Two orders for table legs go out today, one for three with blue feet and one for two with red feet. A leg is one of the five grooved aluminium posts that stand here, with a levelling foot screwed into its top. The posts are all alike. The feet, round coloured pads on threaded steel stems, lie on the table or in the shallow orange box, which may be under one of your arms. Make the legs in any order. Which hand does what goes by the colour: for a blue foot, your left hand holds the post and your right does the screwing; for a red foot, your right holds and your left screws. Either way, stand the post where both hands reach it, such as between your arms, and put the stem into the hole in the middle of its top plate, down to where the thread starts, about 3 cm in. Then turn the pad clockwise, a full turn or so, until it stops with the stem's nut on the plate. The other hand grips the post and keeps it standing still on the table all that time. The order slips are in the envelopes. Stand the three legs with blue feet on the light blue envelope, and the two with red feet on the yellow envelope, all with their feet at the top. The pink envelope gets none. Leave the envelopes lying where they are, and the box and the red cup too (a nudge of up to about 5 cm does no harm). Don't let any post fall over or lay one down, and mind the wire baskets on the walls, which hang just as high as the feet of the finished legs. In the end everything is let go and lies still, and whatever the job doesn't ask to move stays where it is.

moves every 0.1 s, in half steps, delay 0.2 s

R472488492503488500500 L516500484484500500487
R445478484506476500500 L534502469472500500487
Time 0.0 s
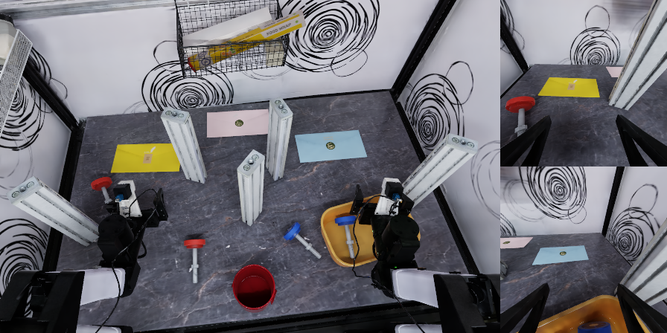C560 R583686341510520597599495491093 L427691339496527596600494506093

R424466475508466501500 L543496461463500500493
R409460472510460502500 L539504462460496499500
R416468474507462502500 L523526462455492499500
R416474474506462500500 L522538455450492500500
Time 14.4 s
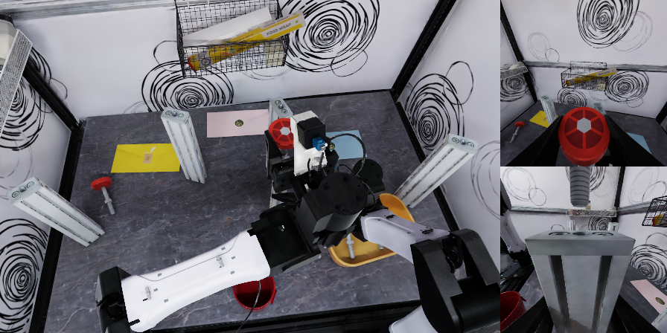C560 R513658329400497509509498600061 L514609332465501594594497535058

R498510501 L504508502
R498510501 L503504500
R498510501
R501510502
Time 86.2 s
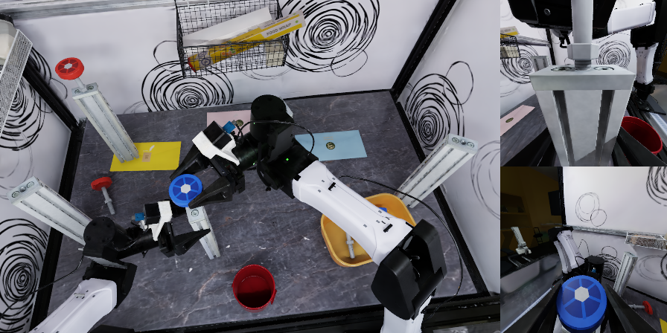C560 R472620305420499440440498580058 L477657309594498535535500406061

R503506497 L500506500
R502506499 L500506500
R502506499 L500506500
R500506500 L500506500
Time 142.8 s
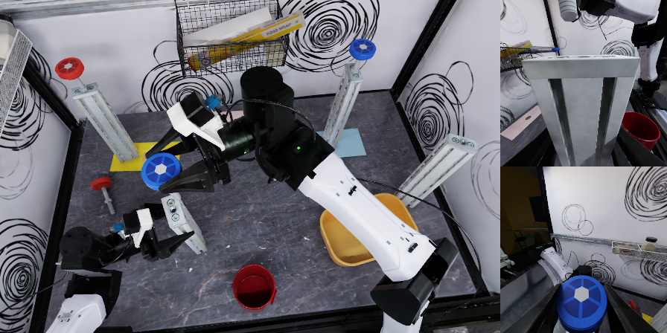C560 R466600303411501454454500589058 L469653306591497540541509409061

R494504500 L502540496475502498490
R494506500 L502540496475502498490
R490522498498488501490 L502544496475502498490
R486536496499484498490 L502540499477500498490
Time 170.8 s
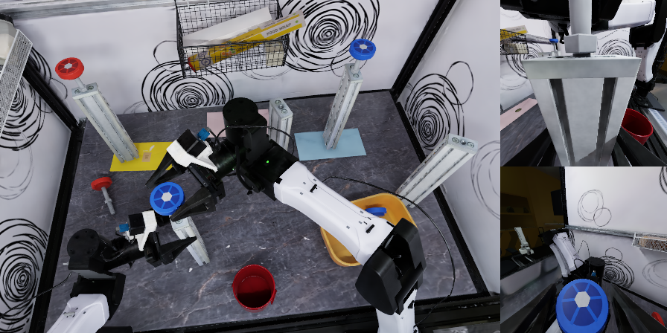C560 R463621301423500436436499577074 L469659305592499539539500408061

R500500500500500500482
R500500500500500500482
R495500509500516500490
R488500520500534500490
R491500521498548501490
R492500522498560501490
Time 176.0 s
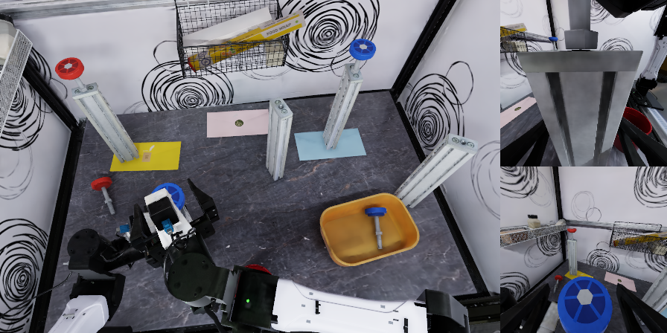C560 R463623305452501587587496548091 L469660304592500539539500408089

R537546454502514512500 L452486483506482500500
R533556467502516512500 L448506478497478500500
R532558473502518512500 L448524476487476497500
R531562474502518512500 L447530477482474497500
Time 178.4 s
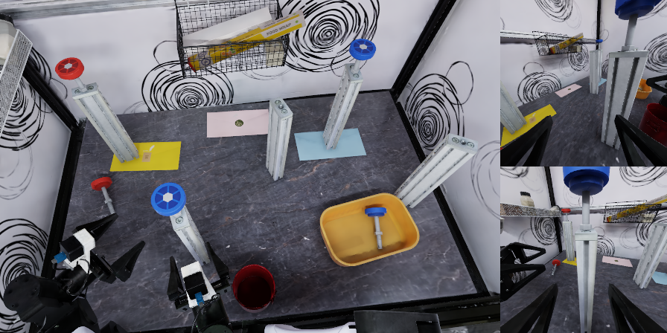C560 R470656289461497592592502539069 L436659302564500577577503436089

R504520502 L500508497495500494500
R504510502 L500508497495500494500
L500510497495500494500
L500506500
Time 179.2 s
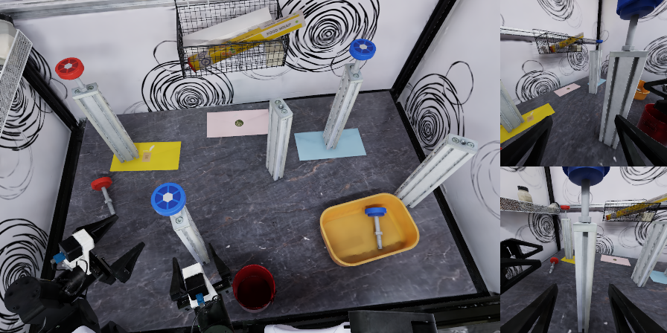C560 R471659290461498592592499539069 L436659302564499577577500436089

R480494551
R472492566
R464488566
R463488546501494502500
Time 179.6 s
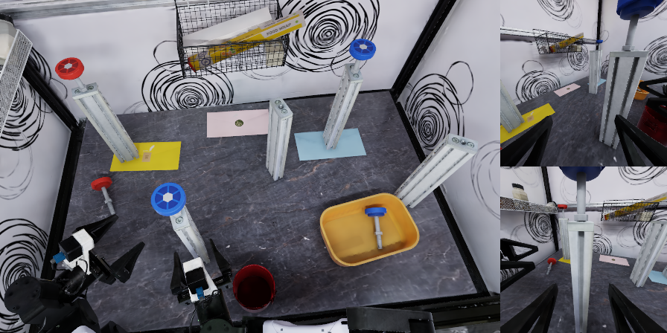C560 R471659294464498593593499536069 L436659302564499577577500436089

R465492532500492500500
R472494516500492500500
R478494508500494500500
R481494503
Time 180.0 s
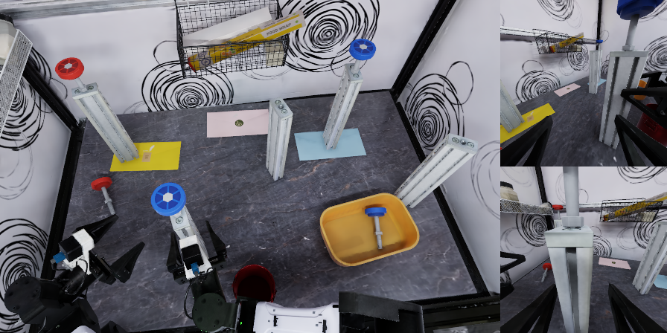C560 R469658302465497594594500535069 L436659302564499577577500436089

R483494501
R486494502
R486494502
R488494502500496500460
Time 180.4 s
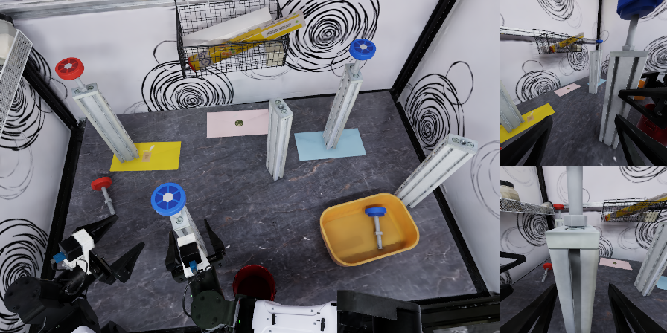C560 R467658303464497593593500536069 L436659302564499577577500436089

R494498502500498500460
R498502501499498498461
R497502500499498498480
R498502501500498500481
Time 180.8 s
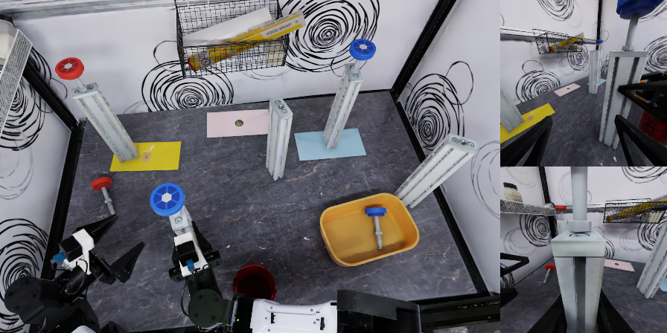C560 R466658303463497593593500537031 L436659302564499577577500436089

R500502500500500500481
hold
hold
R500484500
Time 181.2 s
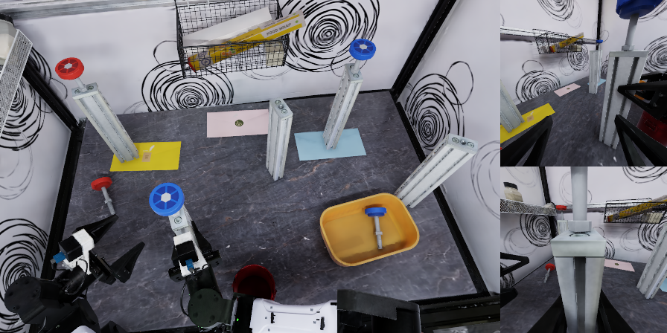C560 R466657303463497593593500537031 L436659302564499577577500436089

R500466500
R502450499
R504432499
R510434499
R513436500501502510490
R514436498502502514490
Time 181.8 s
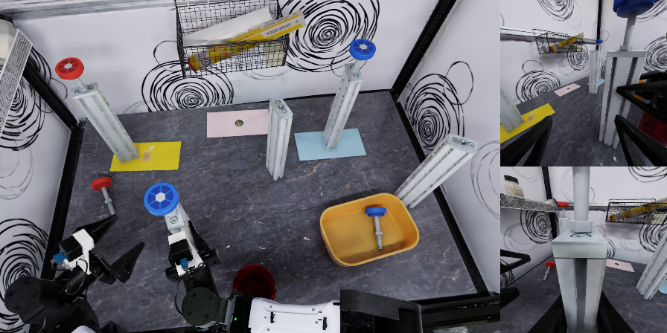C560 R464657303461500592592496539030 L436659302564499577577500436089

R516436500503504516490
R516436500503504516490
R516436500503504516490
R513438500504504517490
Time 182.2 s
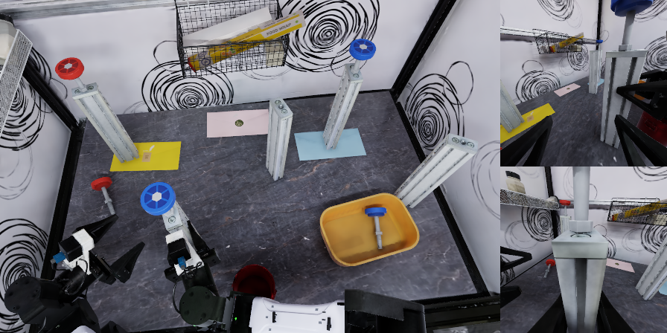C560 R464657303460502592592494540030 L436659302564499577577500436089

R511438501504504520490
R508440501505504522490
R508440501504504523490
R506444500504502523490
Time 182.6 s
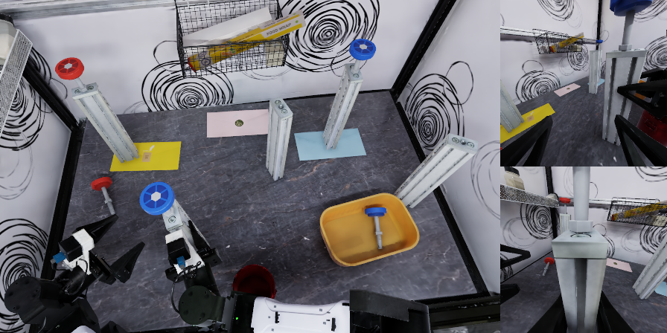C560 R465657303461503592592491539030 L436659302564499577577500436089

R503450500502500522490
R499462498503500519490
R496476498502498514490
R496488498502498509490
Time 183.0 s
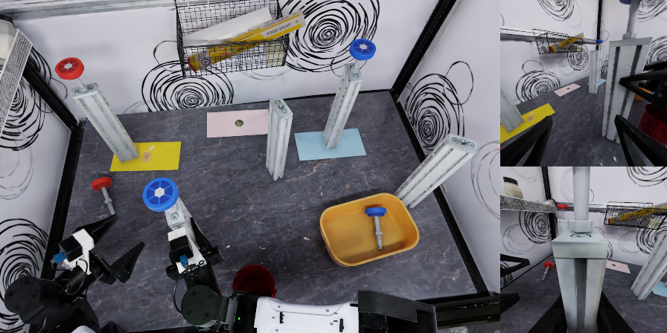C560 R466652303463500593593495537030 L436659302564499577577500436089

R496498498
R496502498
R496506498
R496508498
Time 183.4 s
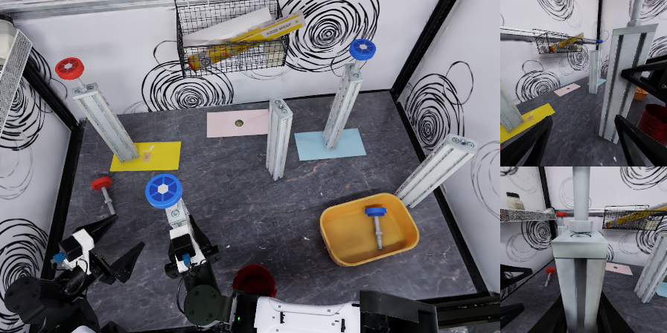C560 R466649303463497593593500537030 L436659302564499577577500436089

R496508498
R519500510497502497490 L493506516494490505491
R539490522 L483514533488480510491
R565488531497506497490 L478514542486474514495
R586492540497508497490 L474516543484470516500
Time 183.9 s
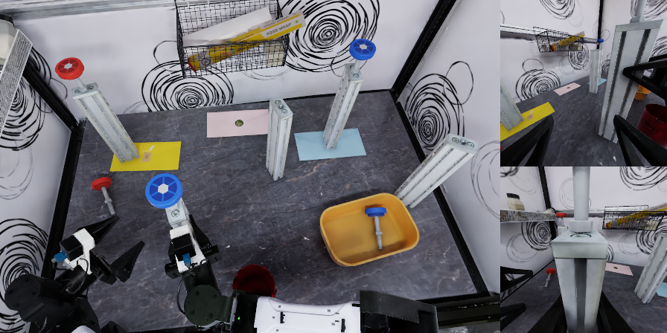C560 R466649303463497593593500537030 L436660302563500577577499437086

R586504540497508497490 L472522539483470514500
R580518540498508494490 L471518540483470514500
R575528536496504493490 L468510540486470514500
R570530533495500491490 L467506541487472516500
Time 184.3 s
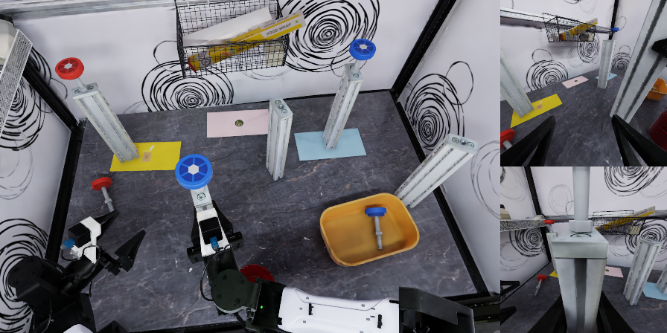C560 R479642310469495595595503532030 L434664308553511584585497447081

R571522535496500493490 L465502540487472516500
R572518536496500495490 L467500541489472515500
R571518535496500495490 L467496538489472515500
R569524536496500495490 L464496538489472515500
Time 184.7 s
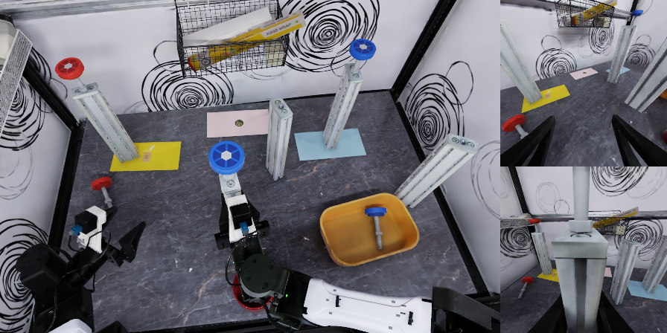C560 R492642316473496596596502527030 L431668313542522588590496458081

R568528537496500493490 L463492539488472513500
R565530537495498494490 L463492539489474512500
R563530538495498494490 L463492537489474512500
R563526538496498495490 L461494535488474510500
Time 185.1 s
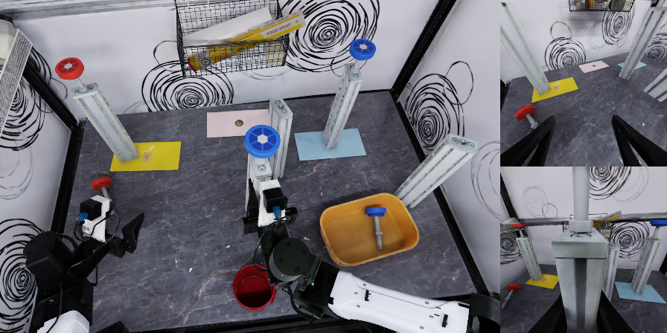C560 R506640323477494597597503523030 L427671318531533589595497468081

R559524539 L461488535488474510500
R559522542497496497490 L461486535486474509500
R556520545499496498490 L461488535487474506500
R551518546497496500490 L462490532487476506500
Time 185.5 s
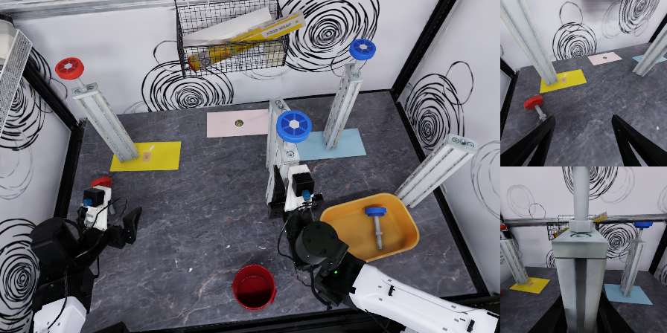C560 R519639331482493598598503519030 L423675323520544588598498479081

R548516548500496500490 L462492532485476504500
R547512552 L462492532485476504500
R545510554501494502490 L463490531485476504500
R540508560501496502490 L463492531484476503500
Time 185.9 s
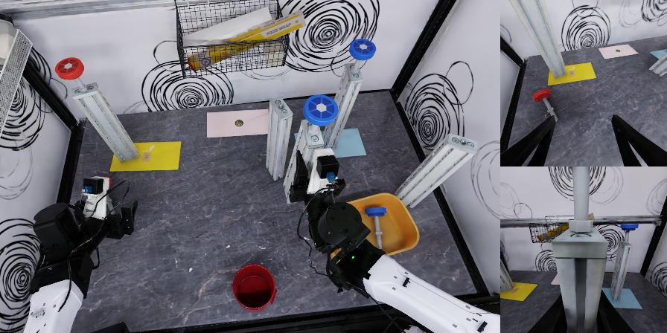C560 R530638339485493599599502515030 L419677326511553584599499488081

R533504567503496503490 L463492531484478503500
R524502572503494503490 L463492531484478503500
R514494582505494506490 L465494530483478501500
R510482586508496506490 L465494530483478501500
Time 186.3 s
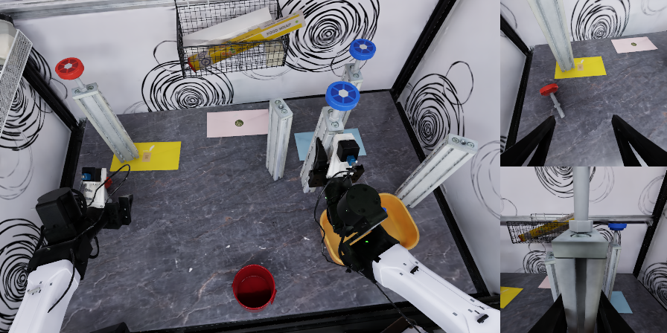C560 R541639347489493599599501511030 L414679330502562578600499498081

R505474587511496507490 L465496527484478500500
R501472588512496508490 L465498527483478499500
R501474591512498508490 L465498527483478499500
R496476589512498508490 L465496527483478499500
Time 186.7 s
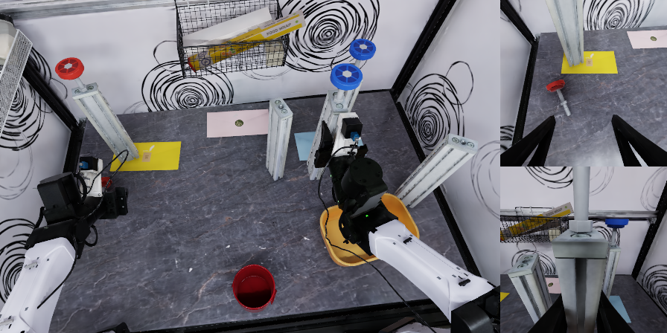C560 R546641362490497599600499510030 L408682334494572569600500508081

R496476592512498508490 L463498528482478497500
R496476592514500507490 L462500527479476497500
R497476581514500507490 L465502524482478497500
R496486576515500508490 L461506522478476495500
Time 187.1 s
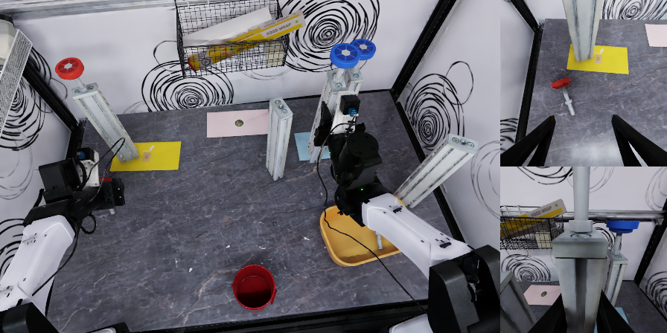C560 R546641376491496600600499509030 L404684338490579560599500516081

R495498572515500508490 L457508523475474495500
R494516558515498508490 L451510528472470492500
R495532541514498507490 L445514525469468492500
R497532521512498508490 L446518519467466489500
